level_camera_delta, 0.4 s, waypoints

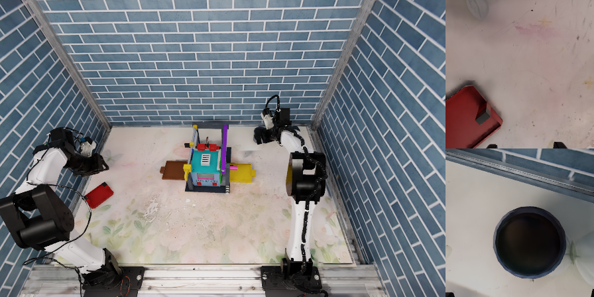R 193 773 710, -24 72 65, 94 1 34, 95. L -507 729 484, 11 92 37, 96 -20 21, 40. Camera 875, -1 78 63, 100 2 0

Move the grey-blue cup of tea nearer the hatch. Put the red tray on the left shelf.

R504503510503503500501 L451509443486456510501
